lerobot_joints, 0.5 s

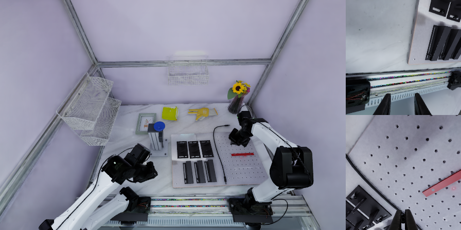R joints 1 93 67 -55 -7 41, 319 -276 106, 16 11 -98, -61 -77 -19, 3. L joints -35 44 48 -73 12 -50, 106 183 167, 15 -38 -91, 18 -90 40, 30. Camera -117 64 879, 65 3 -76, 2 -100 -3
{"right_j1.pos": 1.3, "right_j2.pos": 92.5, "right_j3.pos": 67.3, "right_j4.pos": -55.0, "right_j5.pos": -6.5, "right_j6.pos": 40.5, "right_grip.pos": 3, "left_j1.pos": -34.8, "left_j2.pos": 44.0, "left_j3.pos": 47.9, "left_j4.pos": -73.0, "left_j5.pos": 12.5, "left_j6.pos": -49.9, "left_grip.pos": 31}

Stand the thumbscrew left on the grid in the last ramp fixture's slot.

{"right_j1.pos": 6.5, "right_j2.pos": 96.4, "right_j3.pos": 75.1, "right_j4.pos": -76.2, "right_j5.pos": -23.9, "right_j6.pos": 54.6, "right_grip.pos": 0, "left_j1.pos": -74.7, "left_j2.pos": 36.8, "left_j3.pos": 39.9, "left_j4.pos": -53.3, "left_j5.pos": -19.0, "left_j6.pos": -68.9, "left_grip.pos": 31}
